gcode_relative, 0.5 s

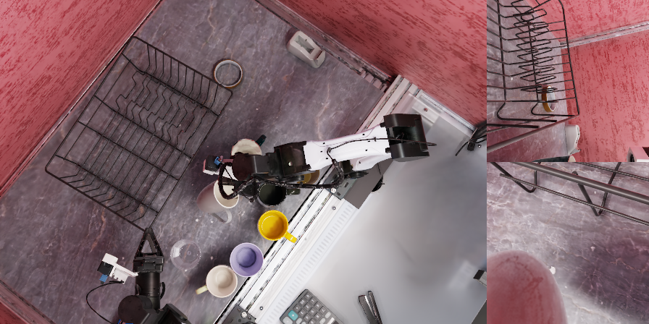R 259 -39 142, 48 51 -71, 53 -82 -22, 8. L 317 184 198, 63 -76 -14, -11 -27 96, 94. Camera 138 38 1352, 9 -12 -99, -80 -60 0

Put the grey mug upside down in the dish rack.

T1 G91 G1 X19.1 Y-4.3 Z19.7 A10.3 B-10.4 C2.3 S0.0
T2 G91 G1 X-17.7 Y-20.6 Z15.9 A-6.2 B3.5 C-5.7 S94.4
